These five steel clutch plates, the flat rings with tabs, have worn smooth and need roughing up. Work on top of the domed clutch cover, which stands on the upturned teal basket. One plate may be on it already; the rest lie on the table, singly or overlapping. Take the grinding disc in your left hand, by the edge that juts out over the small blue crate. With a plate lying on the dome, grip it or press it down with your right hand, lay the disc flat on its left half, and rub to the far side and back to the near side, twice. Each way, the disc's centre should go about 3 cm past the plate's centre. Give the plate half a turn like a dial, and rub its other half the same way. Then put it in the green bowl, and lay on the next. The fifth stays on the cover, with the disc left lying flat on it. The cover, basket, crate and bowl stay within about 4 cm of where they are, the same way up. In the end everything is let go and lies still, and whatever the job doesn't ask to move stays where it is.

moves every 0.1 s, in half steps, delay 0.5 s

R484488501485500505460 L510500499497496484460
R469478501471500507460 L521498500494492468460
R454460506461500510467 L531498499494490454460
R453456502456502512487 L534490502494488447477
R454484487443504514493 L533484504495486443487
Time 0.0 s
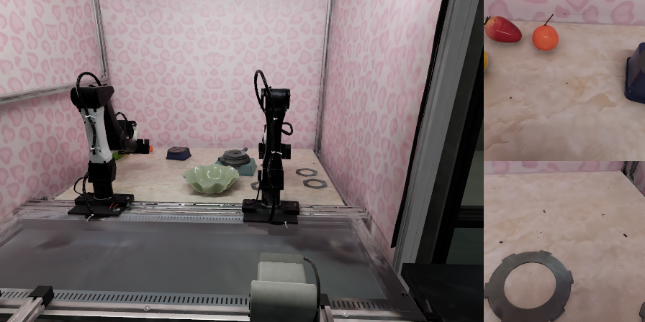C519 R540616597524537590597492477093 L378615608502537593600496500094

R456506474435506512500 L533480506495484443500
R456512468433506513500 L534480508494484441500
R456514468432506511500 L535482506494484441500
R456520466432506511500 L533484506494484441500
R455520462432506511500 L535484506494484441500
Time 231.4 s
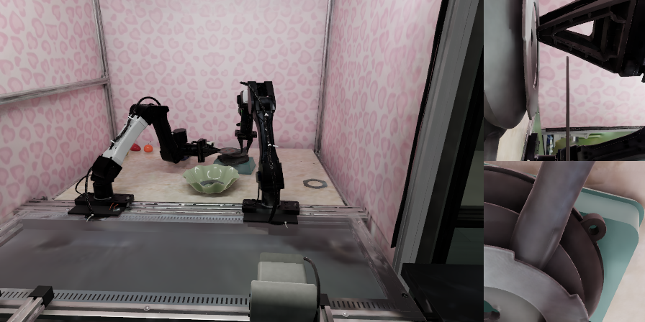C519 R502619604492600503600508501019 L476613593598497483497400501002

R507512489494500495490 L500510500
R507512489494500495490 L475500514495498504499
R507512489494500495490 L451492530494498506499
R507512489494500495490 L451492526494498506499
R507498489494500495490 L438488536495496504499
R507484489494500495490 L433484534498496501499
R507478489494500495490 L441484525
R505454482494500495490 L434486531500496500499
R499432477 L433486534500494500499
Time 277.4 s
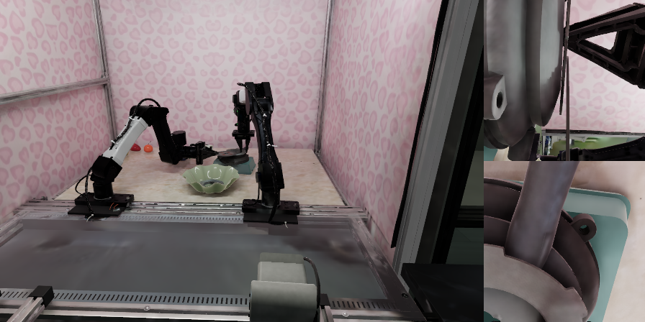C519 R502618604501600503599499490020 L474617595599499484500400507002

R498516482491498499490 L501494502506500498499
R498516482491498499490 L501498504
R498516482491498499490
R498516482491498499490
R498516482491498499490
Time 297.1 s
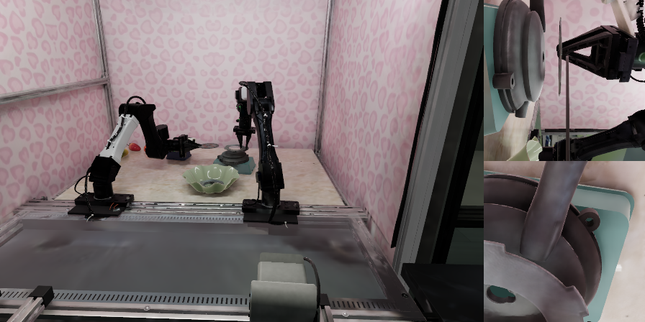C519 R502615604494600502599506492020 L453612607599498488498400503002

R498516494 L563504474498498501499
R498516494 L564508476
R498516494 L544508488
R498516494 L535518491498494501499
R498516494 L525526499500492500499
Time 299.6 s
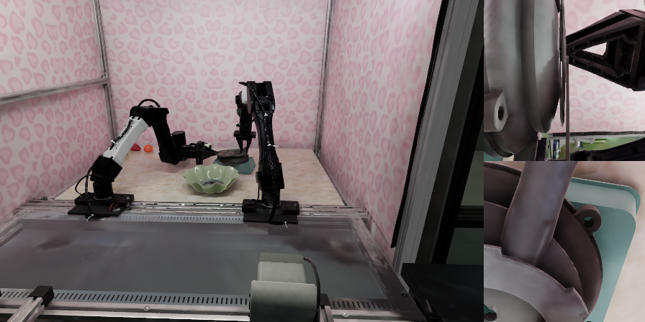C519 R502619603495600501600505492019 L474618597599499486498400499002

R499512498 L497522499487500506499
R499512498 L497522499487500506499
R499512498 L497522499487500506499
R499512498 L497508516496490499499
R499512498 L498492532503478495499
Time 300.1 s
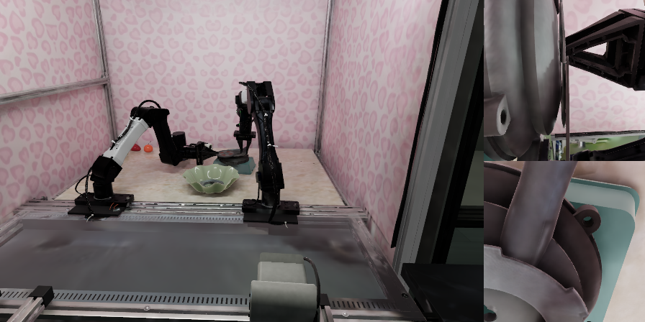C519 R502619603495600501600505492019 L474618597599498486498400497002

R499512498 L498496555498464494499
R499512496 L499500576492452496499
R499512496 L499500584492446496499
R499512496 L498500589491440499499
R499512496 L497500576491448499499
R499512496 L496502562491458499499
R499512496 L493502544489470499499
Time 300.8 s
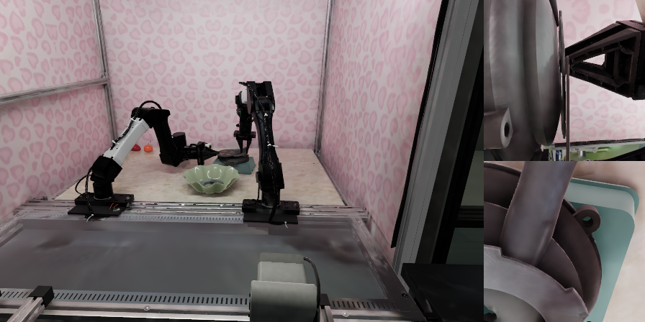C519 R502619603496600502600504492019 L475618600600497493496400497002

R499512496 L492502534489478499499
R499512496 L492504502490502501499
R498512494 L492506473492522502499
R498512494 L492506448495538504499
R498512494 L490508428497552505499
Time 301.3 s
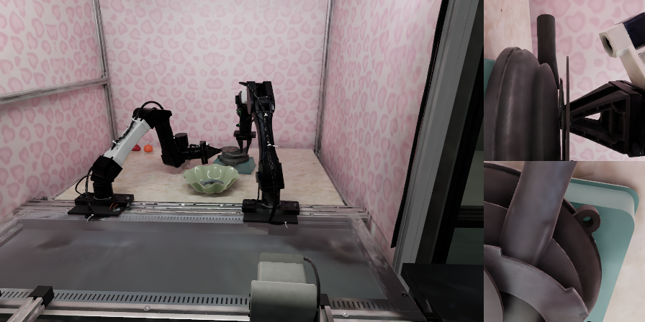C519 R502619603496600502600504492019 L477618609598495517495400498002

R498512494 L490506409502562506499
R499512496 L490506394504568505499
R499512496 L488504395508566504499
R499512496 L487502399508562504499
R499512496 L487500418509550501499
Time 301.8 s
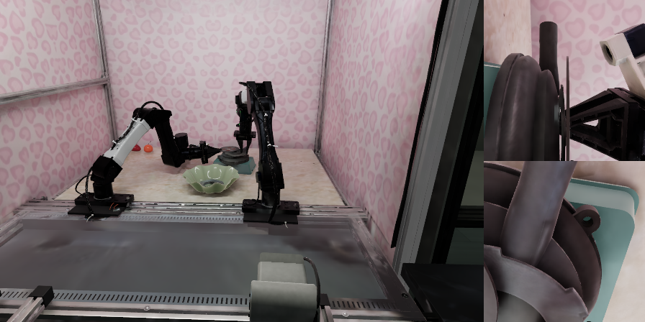C519 R502619603496600502600504492019 L476618609598495517495400502002

R499512496 L488498435509538501499
R497512497 L489496451510528499499
R497512497 L492494461514522498499
R499512496 L493494492510504499499
R497512497 L493496519504488499499
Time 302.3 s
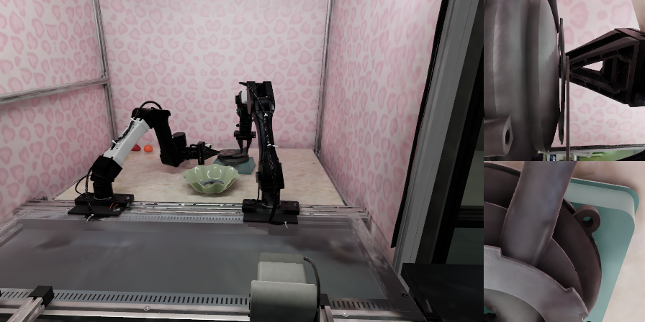C519 R502619603496600501600504493019 L475618599599496490496400500002

R497512497 L493496544500474500499
R497512497 L493496565496462499499
R497512497 L495496579494452500499
R497512497 L497498591491442499499
R499512496 L496498589491442499499
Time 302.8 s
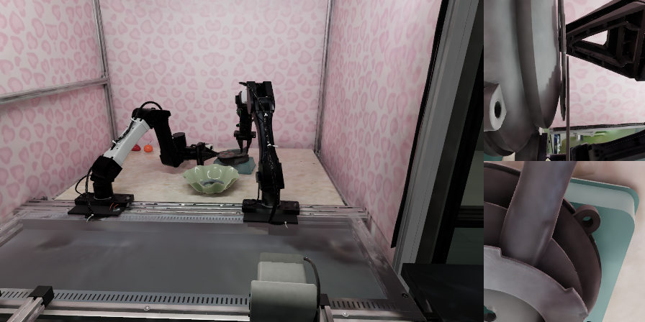C519 R502619603496600501600504493019 L474619595598496482496400497002

R498512494 L495500585491442499499
R498512494 L494500567492454500499
R498512494 L491500553492466500499
R498512494 L491500538492476500499
R498512494 L493500530489480499499
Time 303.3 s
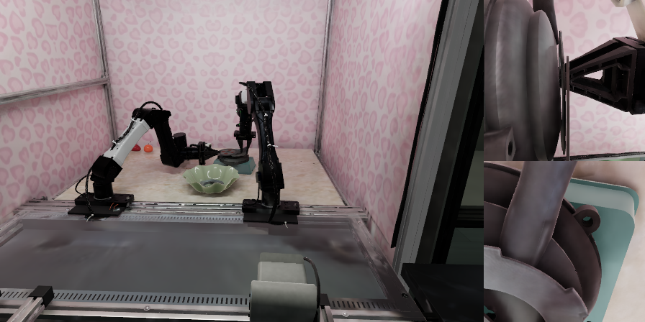C519 R502619603496600502600504493019 L476618603600495500495400497002

R498512494 L492502500490502501499
R498512494 L494504473490522503499
R498512494 L492506448495538506499
R498512494 L489508426498552507499
R498512494 L490506407502562506499
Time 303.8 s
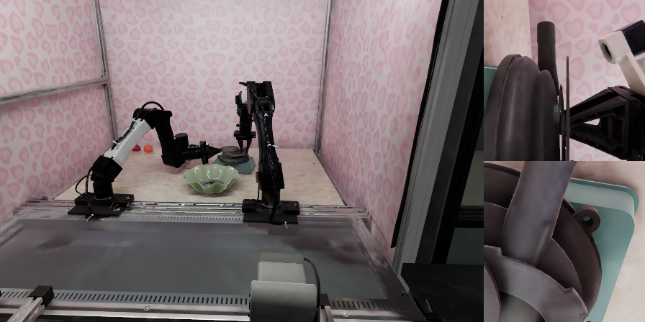C519 R502619603496600502600504492019 L477618610598494519494400499002

R498512494 L490506396504566505499
R498512494 L490504409502556506499
R498512494 L490502413504552505499
R499512496 L489502418506548505499
R496512495 L487500426505544503499
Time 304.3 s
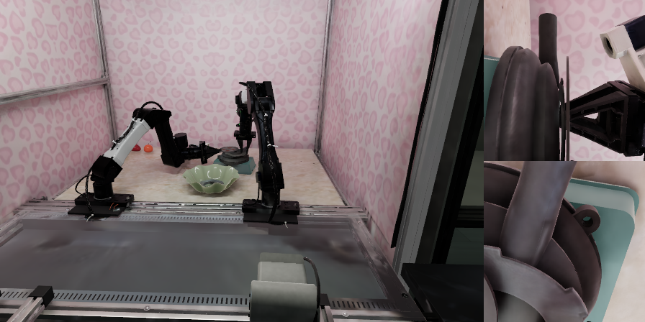C519 R502619603496600502600504493019 L476618608599495513494400501002

R497512497 L487498439505536503499
R497512497 L488498449506530500499
R497512497 L489494459510522499499
R497512497 L491492463512518498499
R497512497 L495478478504510501499
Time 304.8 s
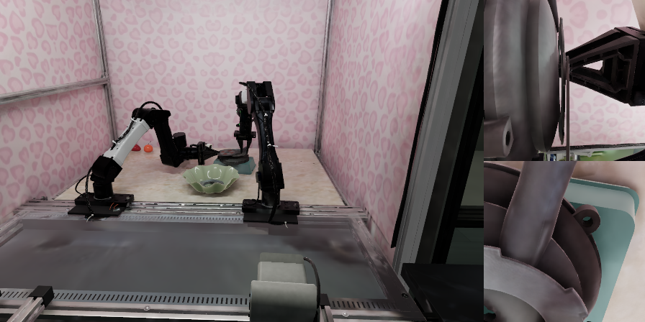C519 R502619603496600501600504494019 L475618599599496490496400499002

R497512497 L498462492495504504499
R497512497 L500462492493504504499
R497512497 L497464490494504502499
R497512497 L497466490
R497512497 L496466489
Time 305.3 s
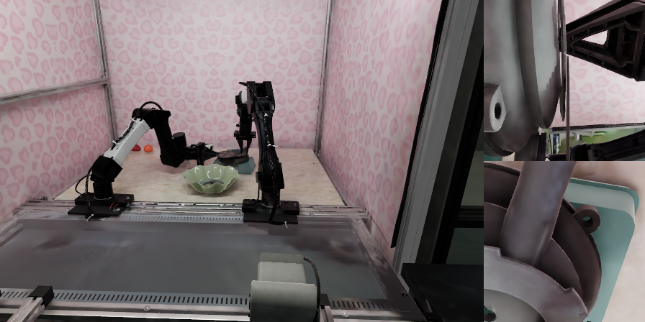C519 R502619603496600501600504494019 L474618595598496482496400497002

R497512497 L496466489
R497512497 L497466490
R497512497 L497468490
R497512497 L500470494505504496499
R497512497 L500472494509504495499
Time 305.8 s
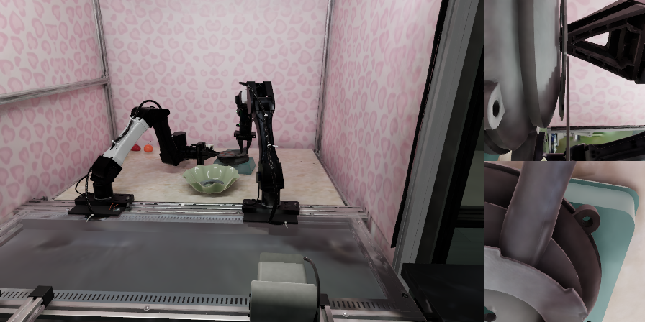C519 R502619603496600501600504494019 L474618595598498482498400501002

R497512497 L501474497511502495499
R497512497 L501478497511502495499
R497512497 L500484500511500495499
R497512497 L500490500510500497499
R497512497 L501492502508500498499
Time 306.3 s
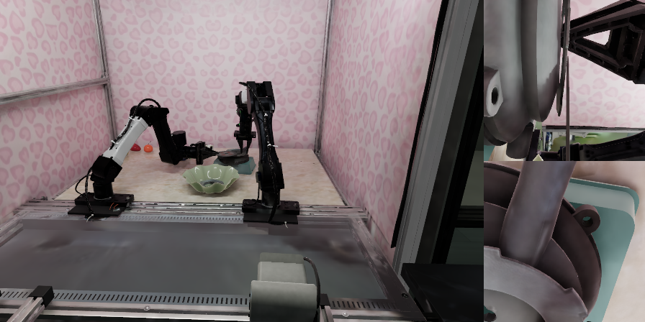C519 R502619603496600501600504494019 L474617594598499482500400506002

R499512496 L501494502506500498499
R497512497
R497512497
R497512497
R497512497 L505500517500488500499
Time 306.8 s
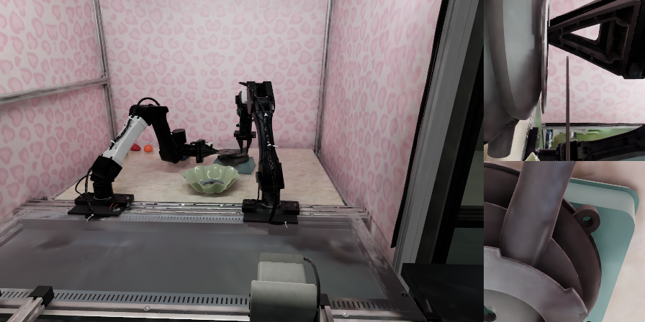C519 R502619603496600501600504494019 L474615594598498481498400503002

R497512497 L510500532498478501499
R497512497 L514504546496466501499
R497512497 L515506554492462502499
R497512497 L512510544492468502499
R497512497 L507520536492476502499
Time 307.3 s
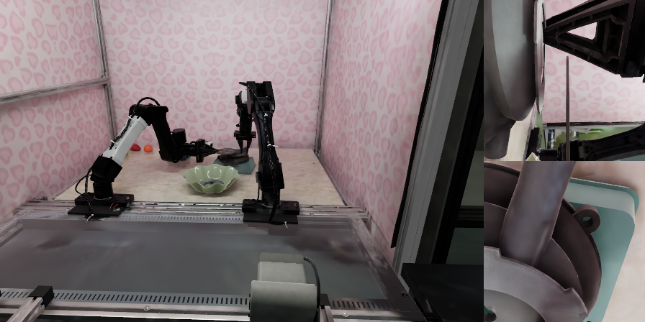C519 R502619603496600501600504494019 L474614594598498480498400501002

R497512497 L502526527494482502499
R497512497 L502532520494488502499
R497512497 L501536516494490502499
R497512497 L502542512494492502499
R497512497 L502548512494494500499
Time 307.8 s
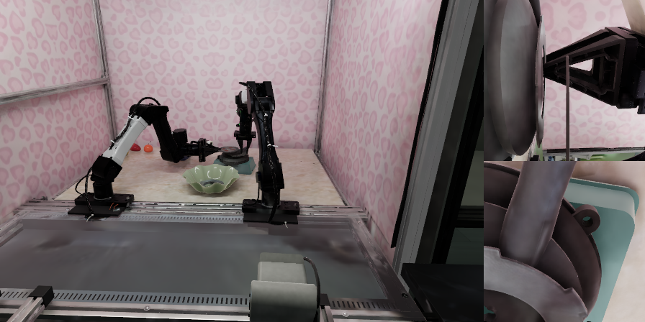C519 R502619603496600501600504494019 L476614599600497495497400501002

R497512497 L501554510494496500499
R497512497 L500550508494496500499
R497512497 L500540508494496500499
R497512497 L500530508494496500499
R497512497 L500526508494496502499
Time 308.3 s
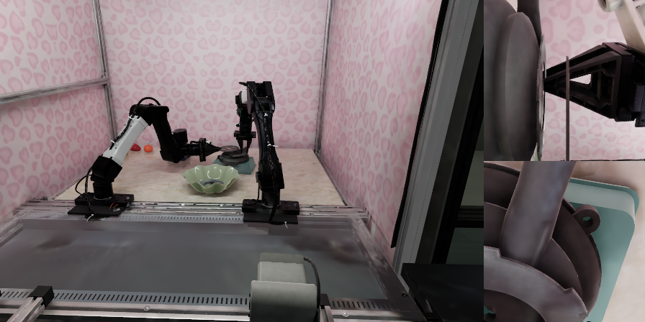C519 R502619603496600501600504494019 L477614601600497500497400500002

R497512497 L500530508492496502499
R497512497 L500530508492496502499
R497512497 L500528506492496502499
R497512497 L499524504492496502499
R497512497 L499522503490498503499
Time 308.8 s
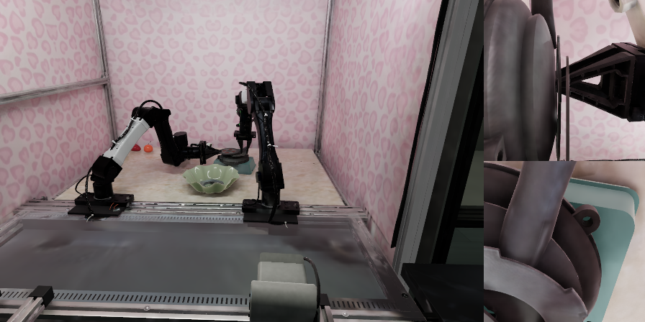C519 R502619603496600501600504494019 L477617602600496500496400499002

R497512497 L499522503491498505499
R497512497 L499522503489498505499
R497512497 L499520503489498505499
R497512497 L499520503489498505499
R497512497 L499520503491498505499
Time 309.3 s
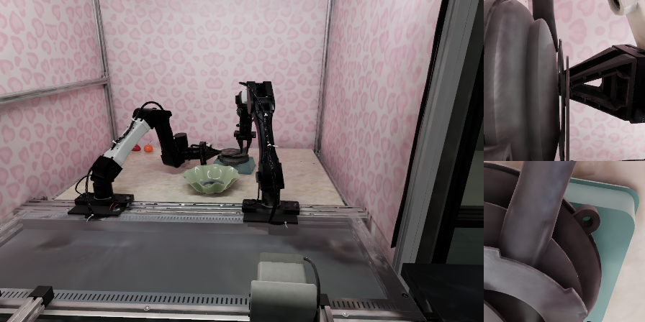C519 R502619603496600501600504494019 L477618602600495500495400498002

R497512497 L499520503491498505499
R497512497 L499520503491498505499
R499506498 L500510500491498505499
R502502499 L499498496493498504499
R500502500496502501514 L499498496493498504516
R500502500496502501508 L499498496493500504516
R500502500498502501505 L499496496495500504512
R496504499 L500492492
R496504501 L501492491
R496504501 L501492491
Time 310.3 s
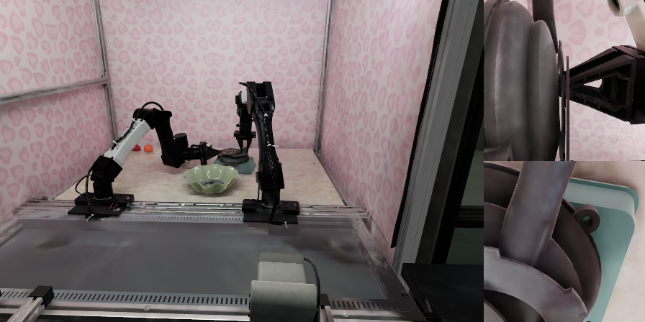C519 R502619603496600501600504494020 L477618602600495501495400499003

R496504501 L501492491
R498478501 L495492491499504503506
R500454500 L489494491499504503506
R515434487 L482496491499504503506
R531416473 L479490488
R540410467 L479476488509506495500
R551406457509502503500 L472464492515506493500
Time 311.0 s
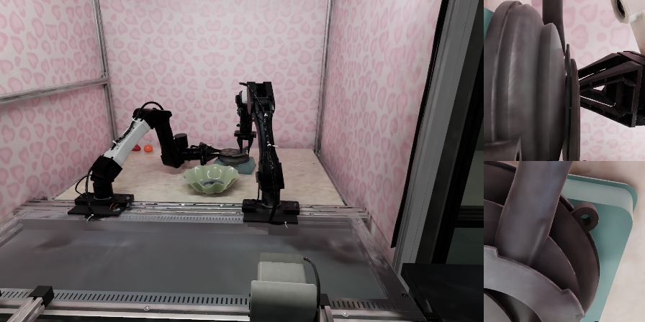C519 R503619603496600500600504493027 L477619603600496503496400501016

R562406449514500504500 L463462490517506493500
R560418444511500503500 L463460489517506493500
R542434462513498502500 L471458488517508493500
R533444471513498502500 L481456487517510493500
R530450474513498502500 L489454485517510493500
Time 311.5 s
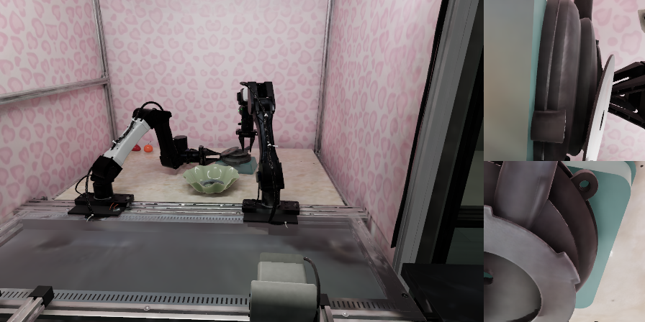C519 R506615599497600494600502493027 L475624602600500504500400509023

R530450474513498502500 L491454486517510493500
R529446478515500502500 L491454486517510493500
R526446483515500502500 L493452485517510493500
R519450486513500502500 L496454487517510493500
R517454486513500502500 L500452492518508492500
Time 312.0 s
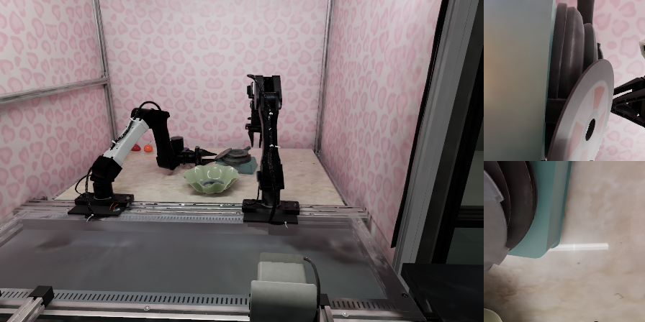C519 R516608590497600493600503492027 L471625603600501506500400510023

R516456484513500502500 L501456497518504492500
R516456484513500502500 L501464502517500493500
R515454487513500502500 L499478504513498494500
R512456490513500502500 L499492504507498496500
R506460494513500502500 L499498504
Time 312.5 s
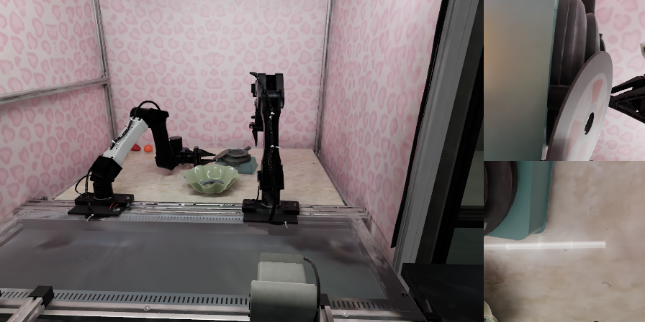C519 R520606586496600494600503493027 L470624601600501502501401510023

R505462494513500500500 L501502504
R503462495513500500500 L501506504
R503462497513500502500 L501506504
R503462497513502502500 L501508504
R503464497513502500500 L501506502
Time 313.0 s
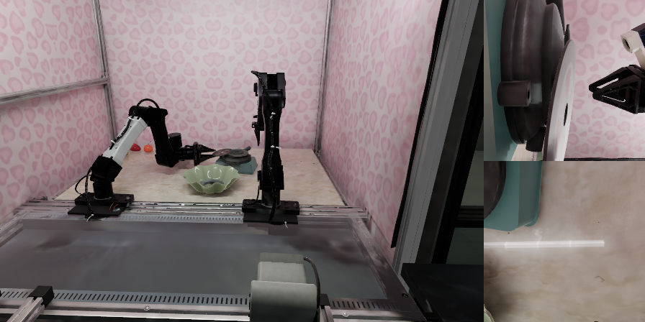C519 R522605584496600494600503493027 L470618601600497501497400503023

R502476499508502500500 L501506502
R500492500 L501508502
L501508502
R501504504 L501508502
R501504504 L501508502
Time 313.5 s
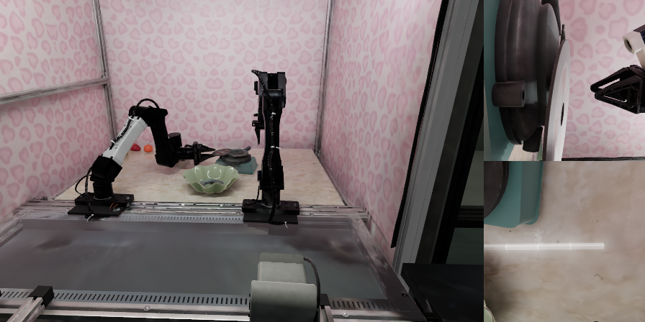C519 R523602584496600497600504494027 L470618601600496501496400502023

R501504504 L500510500
R501504504 L500510500
R501504502 L500508500
R501504502 L500504500
hold
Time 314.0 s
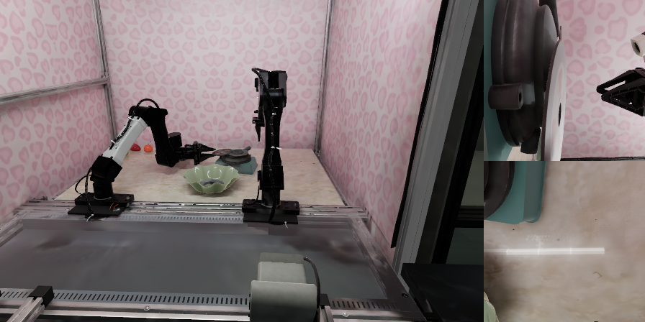C519 R523599583496600500600504494027 L470618601600496501496400501023

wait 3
L500500500498500501490
L500498500498500501490
L500496500498500501488
L500494500501500502493
L500494500501500502490
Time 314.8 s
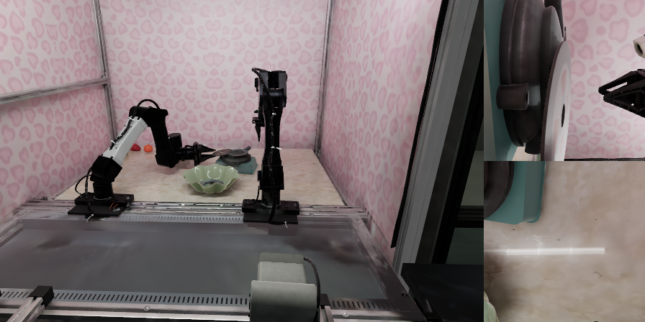C519 R523599583496600500600504493027 L470619601600496501496400502023

L500494500500500500495
L499492498
L499492498
L499492498
L499484498
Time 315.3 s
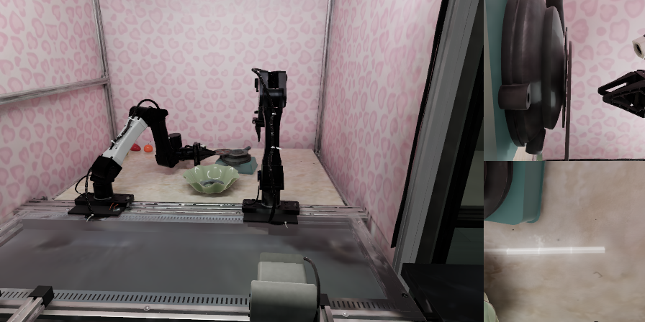C519 R523600583496600499600504493027 L470619601600497501497400503003

L499476498
L515478500
L530480501
L528482502
L533482504
L534484500
L534484500
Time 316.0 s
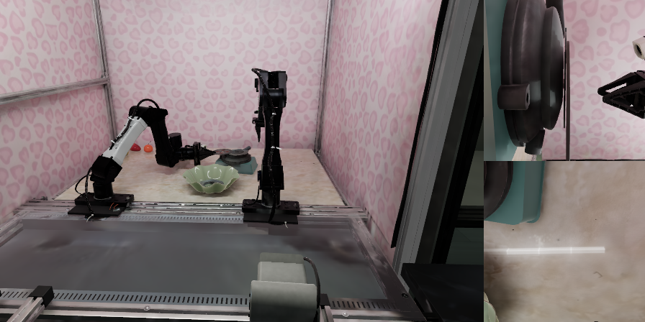C519 R523600583496600499600504493027 L470618601600497501497400504002

L531488499506502498499
L525496500
L521502502506502498499
L519508500506500498499
L518516498
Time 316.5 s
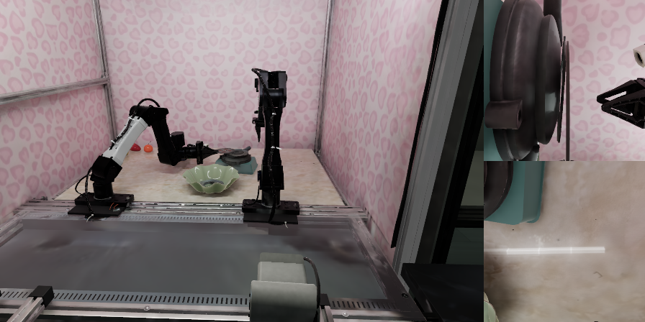C519 R523600583496600499600504493027 L474617603600498502498400505002

L515518495
L513512496
L510506497506502498499
L509504495506502498499
L509506495506502498499
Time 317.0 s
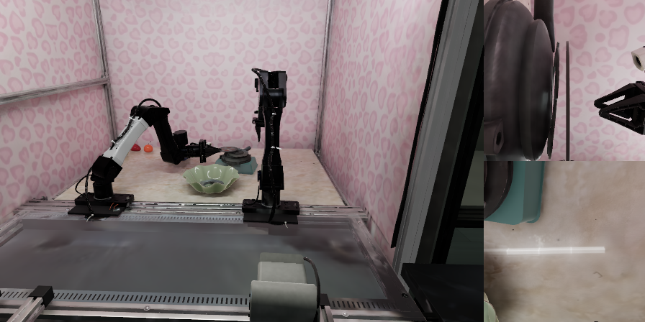C519 R523600583496600499600504493027 L477616603600497502497400505002

L509506495506502498499
L507504496506502498499
L505502494
L503502495
hold
hold
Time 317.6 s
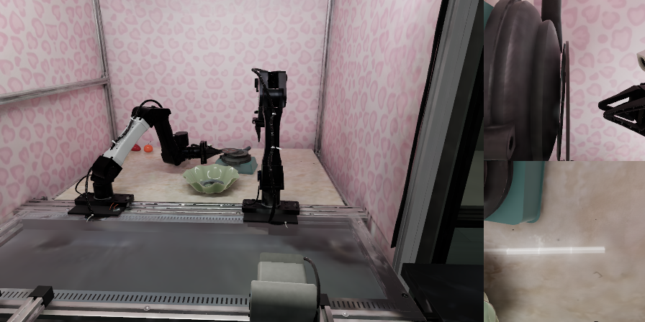C519 R523600583496600499600504493027 L478618603600498503497400505002

hold
hold
L503500497
L508500493
L509500495
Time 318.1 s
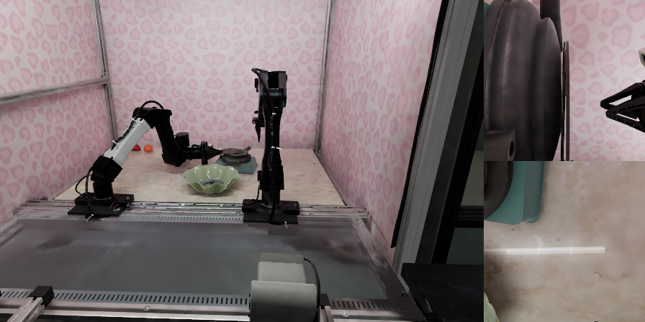C519 R523600583496600499600504493027 L479618603600497502497400503002

L507502496
hold
L499502504
L499502504498498501514
L499502504498498501509
L499502504498498501506
L499502504
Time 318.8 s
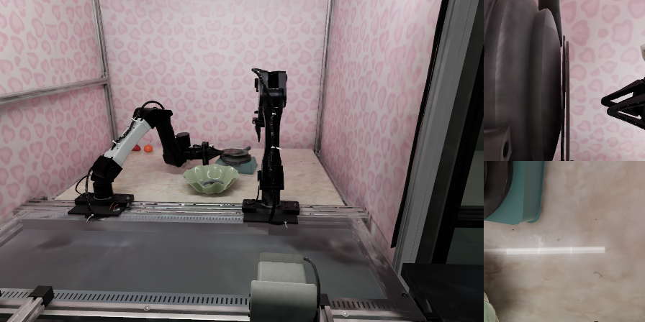C519 R523600583496600499600504493027 L480618601600497501497400502002

hold
hold
hold
L498502501498500501508
L498502501498500501508
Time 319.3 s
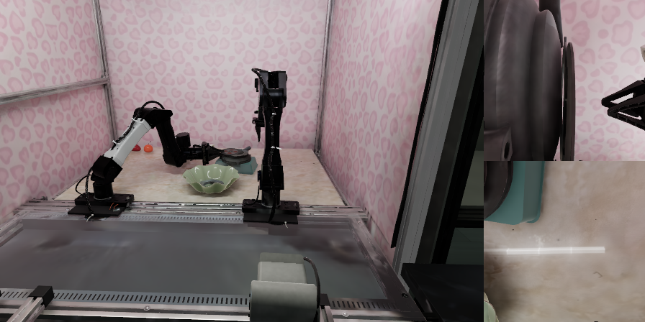C519 R523600583496600499600504493027 L480618601600497501497400502011

L498502501498500501505
hold
hold
hold
hold
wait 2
